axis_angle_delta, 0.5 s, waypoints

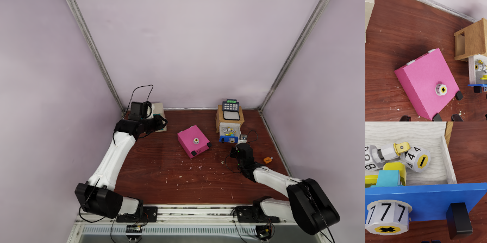R 345 -263 95, 87 -16 -47, -17 -99 2, 0. L 368 174 289, 61 -46 -65, -4 -83 55, 35. Camera -112 59 873, 64 1 -77, 0 -100 -2

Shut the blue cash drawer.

right position: 0.2 -0.4 0.9; rotation: 0.12 -0.76 -0.63 3.5
left position: 0.0 0.0 0.0; gripper: 3.6
